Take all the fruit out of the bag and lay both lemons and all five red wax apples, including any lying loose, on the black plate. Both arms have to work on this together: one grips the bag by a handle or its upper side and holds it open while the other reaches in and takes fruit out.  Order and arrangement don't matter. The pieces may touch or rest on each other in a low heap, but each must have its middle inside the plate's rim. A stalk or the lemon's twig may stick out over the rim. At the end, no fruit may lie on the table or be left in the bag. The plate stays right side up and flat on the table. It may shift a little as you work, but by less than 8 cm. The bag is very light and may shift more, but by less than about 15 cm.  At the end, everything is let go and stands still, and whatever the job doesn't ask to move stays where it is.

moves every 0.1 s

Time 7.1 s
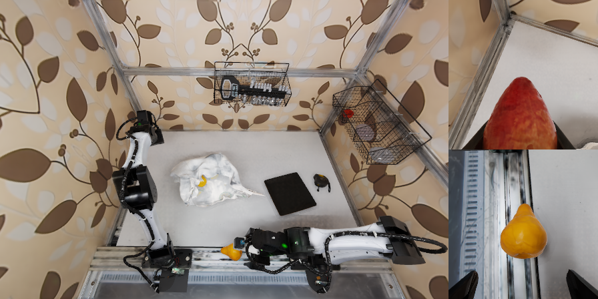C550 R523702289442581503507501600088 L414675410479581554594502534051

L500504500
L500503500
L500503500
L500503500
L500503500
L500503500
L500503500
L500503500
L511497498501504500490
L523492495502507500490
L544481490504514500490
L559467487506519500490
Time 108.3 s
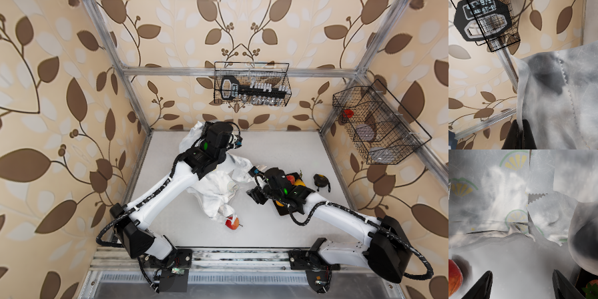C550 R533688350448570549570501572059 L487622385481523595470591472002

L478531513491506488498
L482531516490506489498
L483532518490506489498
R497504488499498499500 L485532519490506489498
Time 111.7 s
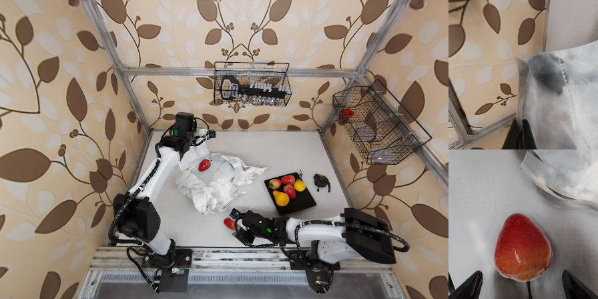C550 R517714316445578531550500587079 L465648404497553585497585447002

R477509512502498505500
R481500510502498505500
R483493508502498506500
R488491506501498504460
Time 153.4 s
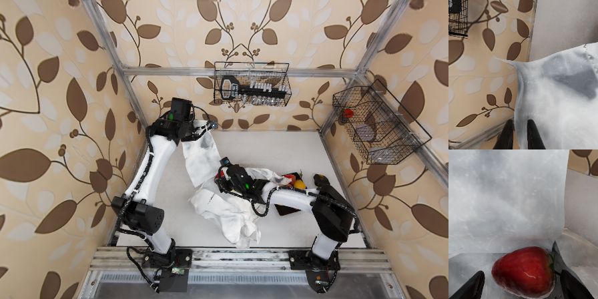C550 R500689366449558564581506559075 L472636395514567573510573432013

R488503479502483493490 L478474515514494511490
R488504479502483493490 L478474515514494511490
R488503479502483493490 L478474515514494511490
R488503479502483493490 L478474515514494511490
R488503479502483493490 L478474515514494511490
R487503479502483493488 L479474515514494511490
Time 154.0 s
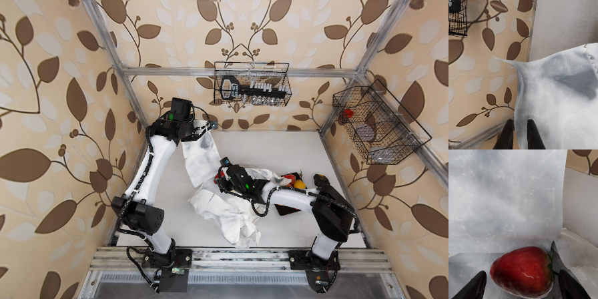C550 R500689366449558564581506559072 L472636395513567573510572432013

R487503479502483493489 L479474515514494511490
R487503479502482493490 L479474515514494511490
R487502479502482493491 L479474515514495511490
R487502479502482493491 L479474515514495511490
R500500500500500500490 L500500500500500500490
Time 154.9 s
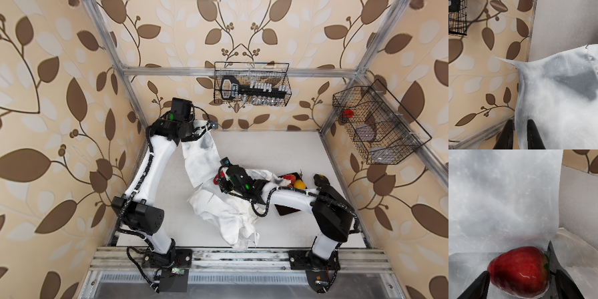C550 R500689366450558564581507558065 L472636395513567573511572432013

R499499500500498500495
R499499499500498500505 L498499501
R497499501502498501514 L497499503
R496499502503498502500 L496499504
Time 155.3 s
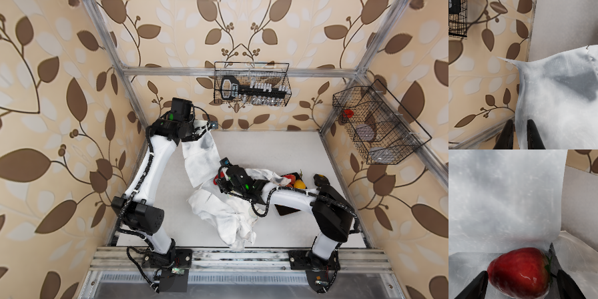C550 R499689365448558563580507559073 L473636395515567573511572431012

R494499508507498505496 L492499509
R494498514511499507488 L485499513501498504490
R490498520514499510493 L479498518502498504490
R486496525517498513500 L473497523503498506490
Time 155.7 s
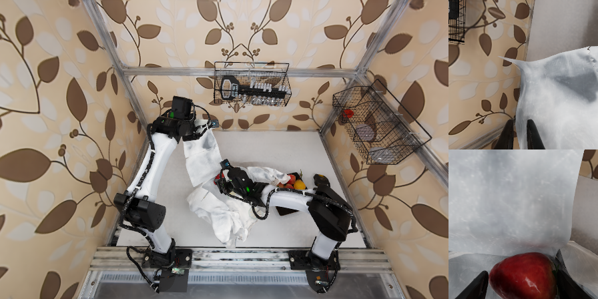C550 R499690366446553565580508560067 L474637396518569571513570429012

R481493529519498515500 L468495528504498506490
R479488531520497516500 L466493532506498508490
R476484532519497516461 L462490536507498509490
R474480531518496516461 L460488539509498510490
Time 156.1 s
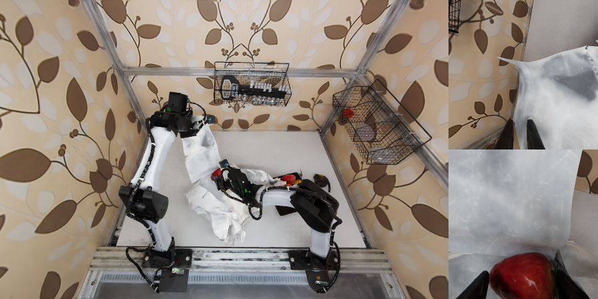C550 R495695374442541571579506561066 L471640401521572567516565426012

R471476531515496514462 L457486542510498511490
R469474529513495512463 L455484543511498512490
R468473527510495511463 L454484543512498513490
R467473524509494510490 L454485542512498513490
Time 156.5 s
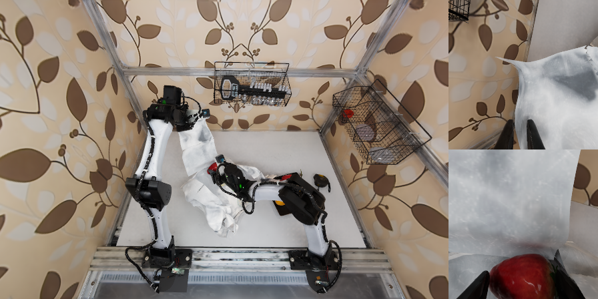C550 R490695383442534574580505560065 L467639409523572565517563424012

R466475520508494509490 L454488541512498514490
R467475517507493509490 L455489541511497513490
R469476513506493508490 L457491538511497513490
R470477510506493508490 L459492536511497513490
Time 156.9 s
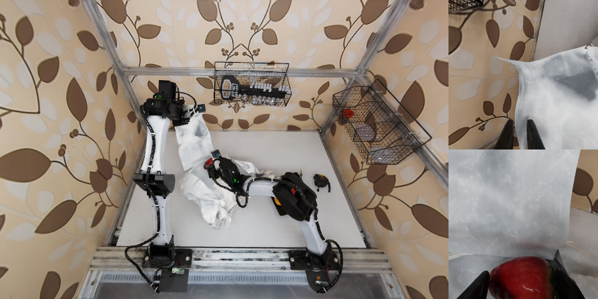C550 R484694390443533575581505559065 L462638416523571566516565425012

R472477504506492508490 L461494530512496513490
R475477501506492509490 L464493527512496512490
R479476498506493509490 L468493525511496512490
R480476498507493509490 L470492524511496512490
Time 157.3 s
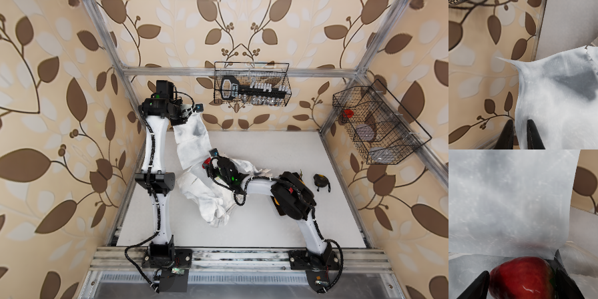C550 R483694392443533575580505559065 L460638417523571567516565426012

R480476498507493509490 L470492524511496512490
R480476498507493509490 L470492524511496512490
R480476498507493509490 L470492524511496512490
R480476498507493509490 L470492524511496512490
R480476498507493509490 L470492524511496512490
R480476498507493509490 L470492524511496512490
R480476498507493509490 L470492524511496512490
R480476498507493509490 L470492524511496512490
R480476498507493509490 L471492524511496512490
R480476498507493509490 L471493524511496512490
R500500500500500500490 L500500500500500500490
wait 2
L498499501
R499498500 L498499501
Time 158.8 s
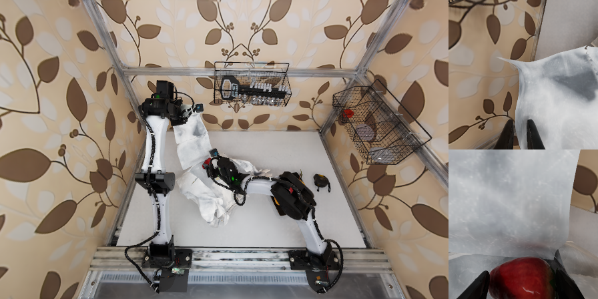C550 R483695392443534575580505559065 L460639417523571567516565425012

R499498500 L498498501
R498497500 L498497500
R498496500 L498496500
R498496500 L498496500
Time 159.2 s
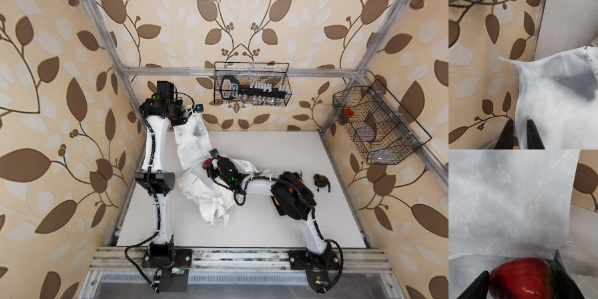C550 R483695391443535574580505559065 L460639417523571566517564425012

R496496499502500501514 L498495500
R494496497502500501510 L498495500
R493496495502500501518 L498495500
R490496492502498501509 L499495500
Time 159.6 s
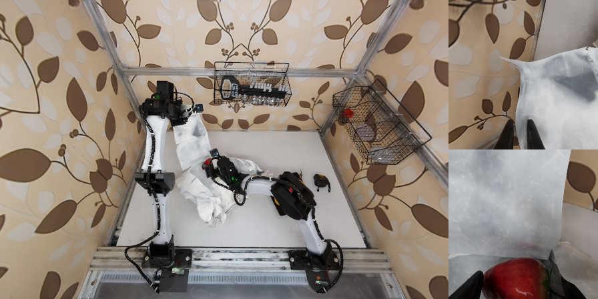C550 R483695392444535575581505558080 L460639417523571566517564425012

R487496490502498501512 L499495500
R485495488502497501507 L499495500
R482495485502497501505 L499495500
R480495483502496501500 L500495500
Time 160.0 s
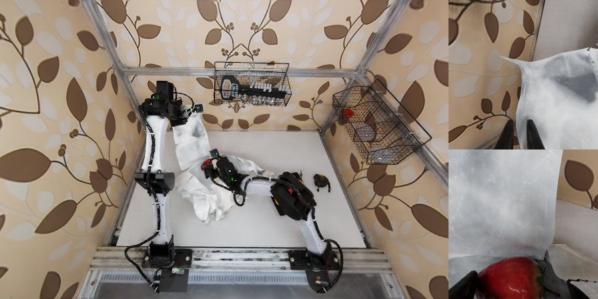C550 R483696391446535576582506556088 L459640417522572566517564425012

R478495483503496501500 L500494501
R477494482503495500500 L500494502503501501490
R478494484503495500500 L501493502503501501490
R479493485504494500500 L501493503504501501490
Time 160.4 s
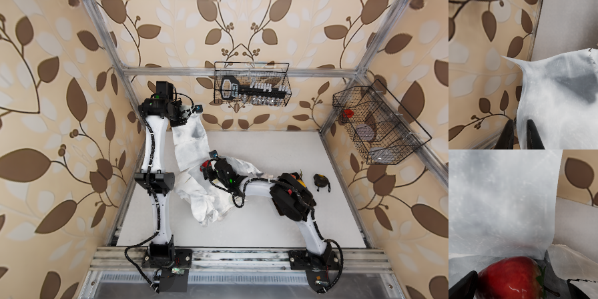C550 R482696390447536577583507555089 L459640416522573565517563424012

R480493487504494500500 L501492503504501501490
R480493488504494500500 L501491503504501501490
R480493488504494500500 L501492504504501501490
R481493488504494500500 L501492504504501501490
R481493488504493500500 L501491504504501501490
R481493488504493500500 L502491504504501501490
R481493488504493500500 L502491504504501501490
R481493488504493500500 L501491504504501501490
R481493488504493500500 L501492504504501501490
R481493488504493500500 L501491504504501501490
R481493488504493500500 L502491504504501501490
R500500500500500500500 L501492504504501501490
L501492504504501501490
L501492504504501501490
L502492504504501501490
L500496503504501502490
L500500502504500502490
L499504501505500503490
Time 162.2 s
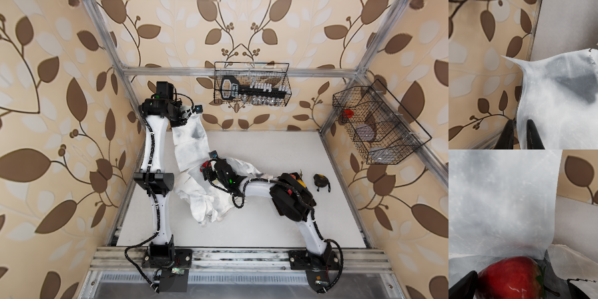C550 R483697389447537576584507554089 L459642416522573564517562423012

R498498499 L498505500505500503490
R497493501 L497503500506499504490
R498491504503500502500 L498504502505500504490
R498491504503501503500 L498508503503500504490
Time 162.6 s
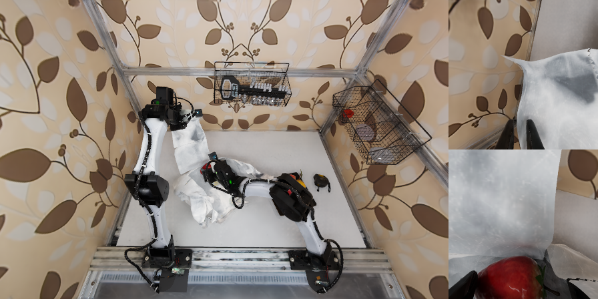C550 R483699388448540575583506555089 L458644414521572567517564425011

R497489504503501503500 L497510503503499504490
R497488505503501504500 L497509504502499504490
R497487505504501504500 L497508504501499504490
R496485505504501505500 L497506505500499504490
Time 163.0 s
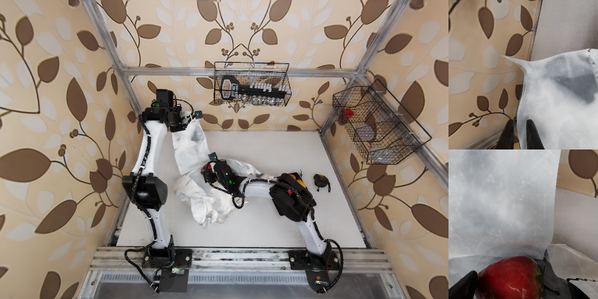C550 R483700388448541575583505555089 L458644414521570568517566427011

R496485505504501505500 L497506505500499504490
R496486506504501505500 L498506505500499504490
R496485506504501505500 L497506505500499504490
R496485506504501505500 L497506505500499504490
R496485505504501505500 L497506505500499504490
R496485505504501505500 L497506505500499504490
R496485506504501505500 L497506505500499504490
R496485505504501505500 L497506505500499504490
R496485505504501505500 L497506505500499504490
R496485506504501505500 L497506505500499504490
R496484506502502508500 L498502506499499503490
R496483507500504511500 L498498508499500503490
R496482507498505514500 L498495509498500503490
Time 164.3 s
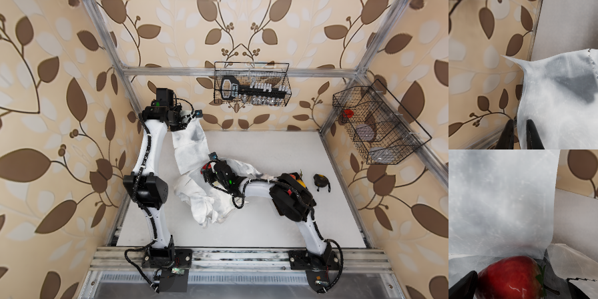C550 R483699388448540575584507554089 L458643415521571567517565426011

R497483507495506516500 L499494509498500503490
R497484507493507517500 L499497507498500503490
R498486507492507517500 L499499504
R499488507490507517500 L499502502
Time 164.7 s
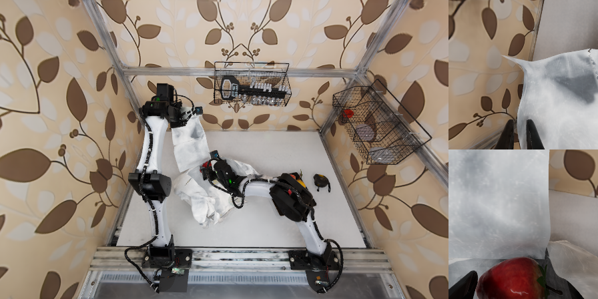C550 R482697389447537576584514552089 L458641417520572567516565426011

R500488507489508519500 L499504501
R500488508488509521500 L498504501
R502487510487511522500 L498504501
R504486512489511521500 L498503501
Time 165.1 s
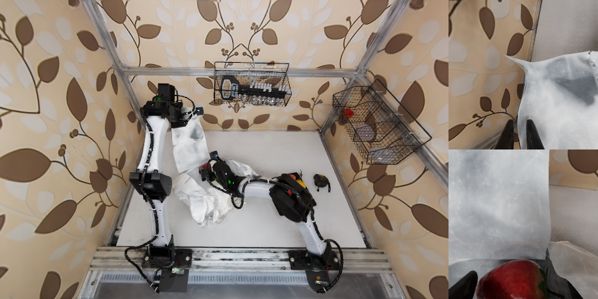C550 R480698387445539574584520551090 L459642417519573566515564425011

R505484514490511520500 L498501501
R507483516492511519500 L498499501
R508483517492512518500 L498499501
R508483517493512518500 L498499501
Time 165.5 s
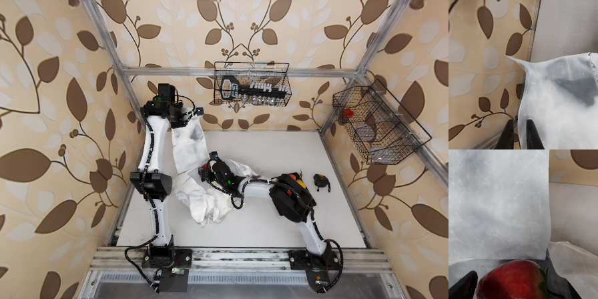C550 R480698386445540573583522551090 L459643417519573565515564424011

R508483518493512518500 L498499500
R508483517493512517500 L498499500
R508483517494511517500 L498499500
R508483516495511516500 L498500499
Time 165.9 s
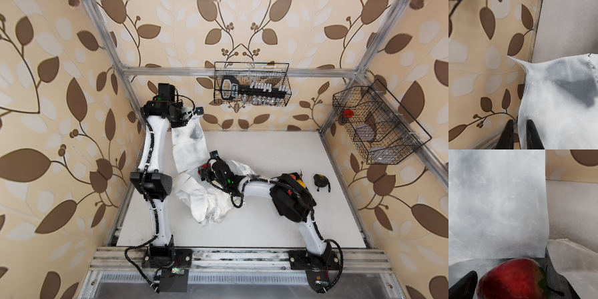C550 R480698386445541573583524550090 L459642417519572566514565425011

R507484514496511516500 L498501498
R505484512496510515500 L497501498
R505485511496510515500 L496502498
R504485511497509514500 L495503497
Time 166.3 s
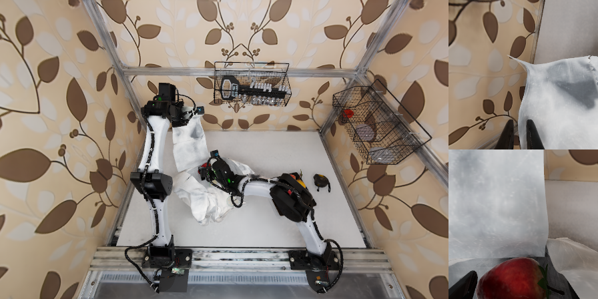C550 R480697387445541573583527548090 L460641418521571567514566426011

R504486510497508513500 L493504496498498501490
R504486509498508513500 L492505495497498501490
R504487509498507512500 L490506494496497501490
R503487508499507511500 L488508493496496502490
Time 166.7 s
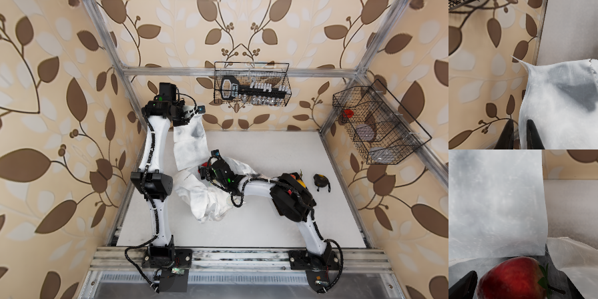C550 R480697387445541573583530546090 L462640419523569568514567427012

R503487508499506510500 L487508492495496502490
R503487508500506510500 L486509492495496502490
R502487507500506509500 L485508491495495503490
R502487507500506509500 L485508491495495503490
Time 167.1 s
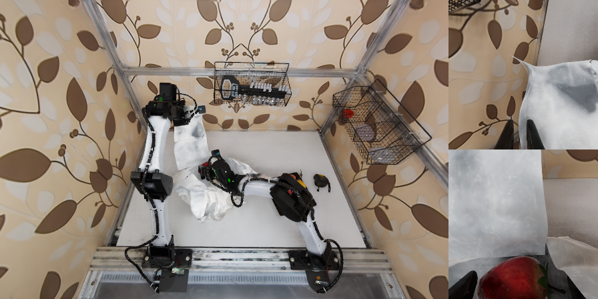C550 R480697387445541573584531546090 L462640419524569569513568428012

R502487507500505509500 L485508491494495503490
R502487507501505509500 L484508490494495503490
R502487507501505508500 L483508490494495503490
R502488506501504507500 L483511490493495503490
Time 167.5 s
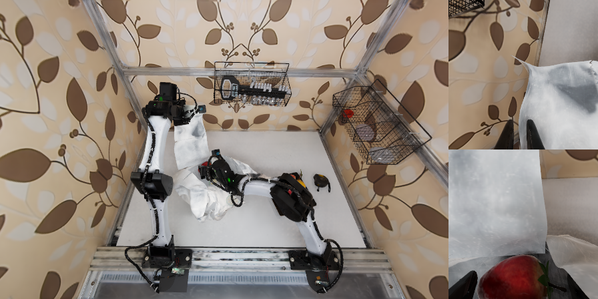C550 R480697388445541573583533544090 L463639419524568569513569428012

R502488506502504507500 L483512490493495503490
R502488506502504507500 L483512490493495503490
R502488506502504507500 L483512490493495503490
R502488506502504507500 L483512490493495503490
R502488506502504507500 L482512490493494503490
R502488506502504507500 L482512490493494503490
R502488506502504507500 L482512490493494503490
R502488506502504507500 L482512490493494503490
R502488506502504507500 L482512490493494503490
R500500500500500500500 L500500500500500500490
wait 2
R499502498 L494504498
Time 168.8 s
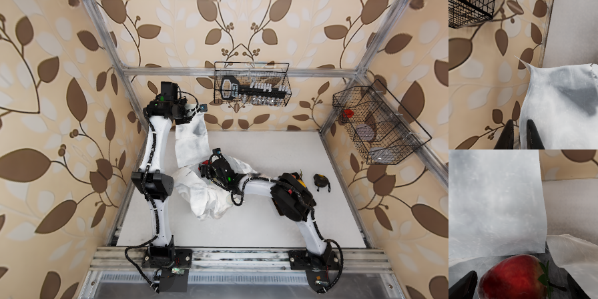C550 R481696389446540574584534543090 L465638420527565571513571430012

R498503496 L491506496496498501490
R498504496 L491507496496497501490
R498504495 L490508496496497502490
R498505495 L489509495496497502490
